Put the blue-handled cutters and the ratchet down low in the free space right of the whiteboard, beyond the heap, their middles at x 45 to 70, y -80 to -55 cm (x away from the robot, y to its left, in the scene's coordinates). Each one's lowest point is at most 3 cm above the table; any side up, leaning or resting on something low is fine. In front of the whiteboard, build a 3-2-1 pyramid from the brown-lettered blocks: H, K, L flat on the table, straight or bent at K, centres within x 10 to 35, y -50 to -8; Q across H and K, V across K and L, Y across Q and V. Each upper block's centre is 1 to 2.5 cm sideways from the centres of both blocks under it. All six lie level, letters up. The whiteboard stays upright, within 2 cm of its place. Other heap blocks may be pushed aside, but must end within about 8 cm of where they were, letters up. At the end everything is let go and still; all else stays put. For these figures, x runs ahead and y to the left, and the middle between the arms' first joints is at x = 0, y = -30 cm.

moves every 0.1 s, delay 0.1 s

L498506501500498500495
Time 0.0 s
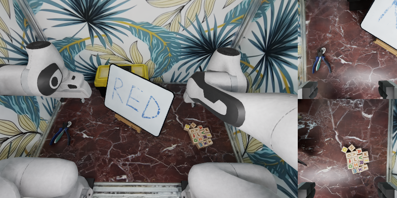C552 R567651353502600498600498502078e567564239 L416650357500600499600500499079e414564242

L495512502500496500500
L481541496500491500491
L468570489500486500492
L459590484499482500486
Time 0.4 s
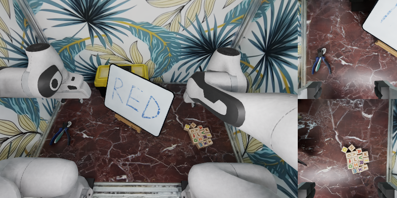C552 R567651353502600498600498502078e567564239 L414654357500600501600500503064e414564244

L455599482498480500500
L453603483498480500484
L451607485498480500500
L453600488497481501488
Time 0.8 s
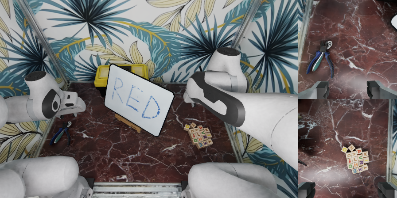C552 R567651353502600498600498502078e567564239 L401680353501600503598499522044e415560259

L455594491496483501500
L468565491495488501495
L480540491496491500500
L489519496497495500500
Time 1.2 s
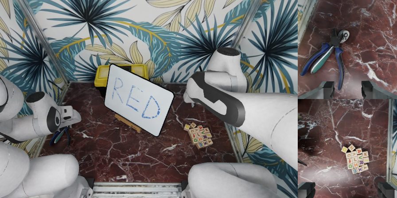C552 R567651353502600498600498502078e567564239 L390703348500600502593499538035e410558287

L493507500
L495502502
L496501502
L497502501
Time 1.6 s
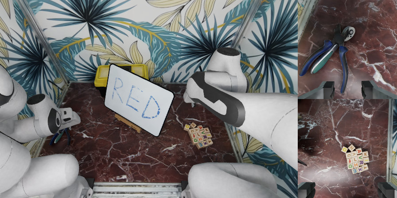C552 R567651353502600498600498502078e567564239 L388706348500600500592500540035e408559293

L497502500
L498502500
L498502500
L499502500
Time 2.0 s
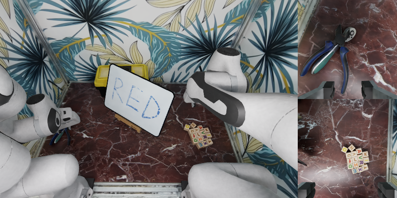C552 R567651353502600498600498502078e567564239 L388706348500600501591500541035e408559293

L499502500
hold
hold
hold
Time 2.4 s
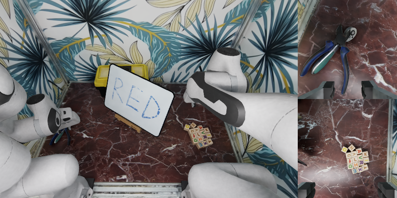C552 R567651353502600498600498502078e567564239 L387706348500600500591500541035e408560294

hold
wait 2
L499505498501500500500
L498510497502498500500
L497537500503496500500
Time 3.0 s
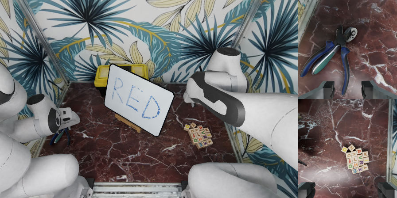C552 R567651353502600498600498502078e567564239 L387707348500600501591499542035e407560296

L499562504504495500500
L500560503503495500500e448544580
L500554503502495499500e445542565
L503541503502496498500
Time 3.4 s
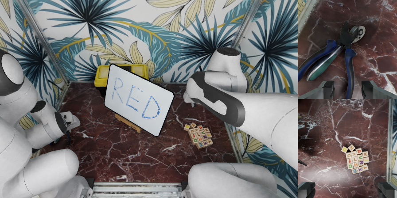C552 R567651353502600498600498502078e567564239 L385718347498600505588499547035e401566310

L504526503502497498500
L504513504
L503505504
L502500505
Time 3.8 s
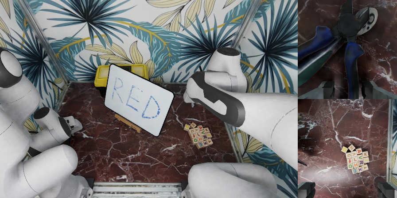C552 R567651353502600498600498502078e567564239 L386725346500600506587497549035e393573319

L501498504
L501498504
L501498503
L501498502
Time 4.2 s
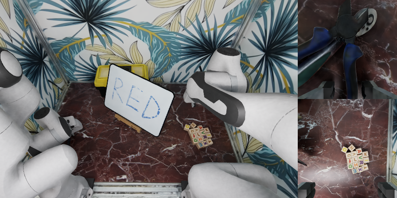C552 R567651353502600498600498502078e567564239 L386725347500600506587497549035e392574319

hold
hold
hold
hold
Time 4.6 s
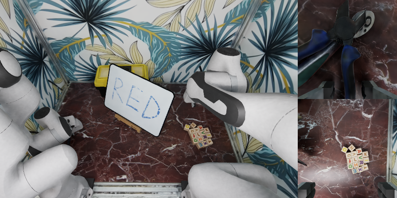C552 R567651353502600498600498502078e567564239 L386725348500600507587496549035e392574319

L500499500500500500465
L500499500500500500465
L500499500500500500482
L500500499500500500488
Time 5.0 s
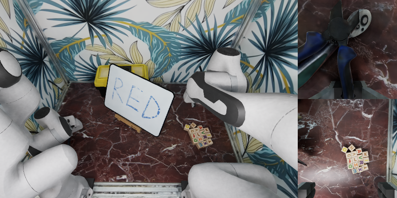C552 R567651353502600498600498502078e567564239 L386725348500600507587497549013e392574319

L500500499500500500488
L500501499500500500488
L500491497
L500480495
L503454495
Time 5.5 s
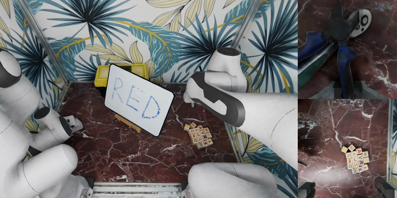C552 R567651353502600498600498502078e567564239 L386724348500600507587496549013e393572317

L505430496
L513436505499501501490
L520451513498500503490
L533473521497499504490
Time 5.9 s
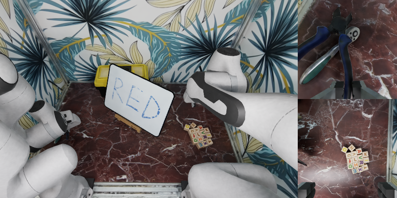C552 R567651353502600498600498502078e567564239 L387712350501600507588495548005e402564305

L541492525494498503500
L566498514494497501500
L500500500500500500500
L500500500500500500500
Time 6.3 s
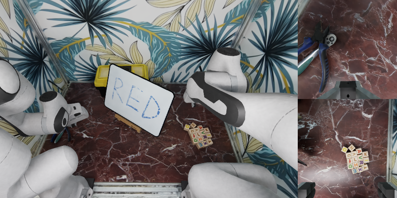C552 R567651353502600498600498502078e567564239 L400707357499600506588498547000e408561298

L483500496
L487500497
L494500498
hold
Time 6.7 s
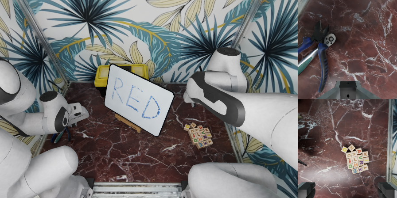C552 R567651353502600498600498502078e567564239 L398707356499600506588498548000e408561298

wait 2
L497506500500501500514
L494512500500502500509
L476527492500502499526
L460541484500502498516
